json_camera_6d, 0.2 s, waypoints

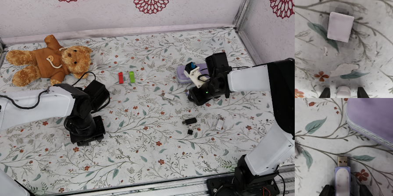R 183 -9 833, -29 17 94, 82 -47 34, 36. L -185 144 727, 1 58 81, 94 -28 19, 37. Camera 691, 0 -58 -82
{"right": {"position": [0.183, -0.009, 0.833], "rotation": [-0.502, -0.865, 0.004, 0.815, -0.471, 0.336], "gripper": 0.036}, "left": {"position": [-0.185, 0.144, 0.727], "rotation": [-0.336, -0.764, 0.551, 0.942, -0.276, 0.192], "gripper": 0.037}}

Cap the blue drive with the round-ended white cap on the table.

{"right": {"position": [0.182, -0.009, 0.833], "rotation": [-0.502, -0.865, 0.004, 0.815, -0.471, 0.336], "gripper": 0.037}, "left": {"position": [-0.186, 0.142, 0.727], "rotation": [-0.341, -0.763, 0.549, 0.940, -0.280, 0.194], "gripper": 0.037}}
